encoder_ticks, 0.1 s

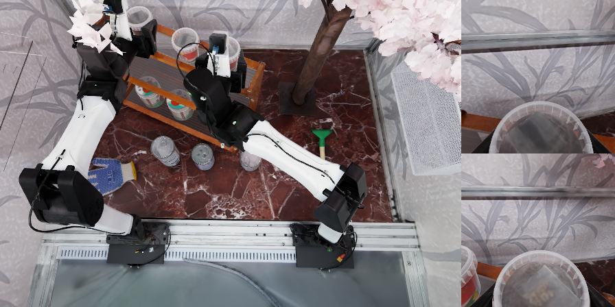R joints 53 111 102 -6 61 11, 430 15 356, 98 -16 -12, -15 -99 3, 70. L joints -2 98 81 10 11 0, 541 245 343, 96 -24 -12, -24 -97 1, 70. Camera 20 -3 855, 29 1 -96, 1 -100 0
2650,3308,3210,1975,2738,2171,70,2020,3157,2966,2162,2172,2052,70

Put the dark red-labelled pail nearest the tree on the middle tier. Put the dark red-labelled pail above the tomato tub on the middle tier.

2649,3310,3233,1969,2737,2167,29,2022,3144,2981,2162,2174,2054,29
